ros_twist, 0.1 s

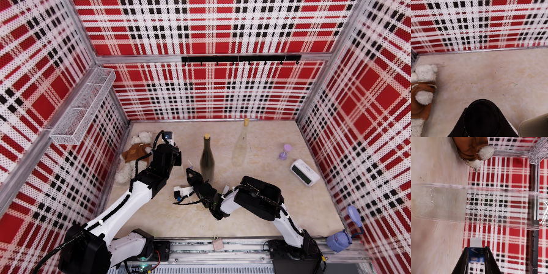R 319 137 100, 84 53 -8, 4 9 100, 20. L 363 198 237, 90 -5 -43, -7 -100 -2, 28. Camera -120 49 898, 64 0 -77, 0 -100 -1

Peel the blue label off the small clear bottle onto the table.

right_twist: {linear: {x: -0.028, y: -0.017, z: 0.004}, angular: {x: 0.00, y: 0.00, z: 0.00}}
right_gripper: {position: 0.015}
left_twist: {linear: {x: 0.000, y: 0.000, z: 0.000}, angular: {x: 0.00, y: 0.00, z: 0.00}}
left_gripper: {position: 0.000}
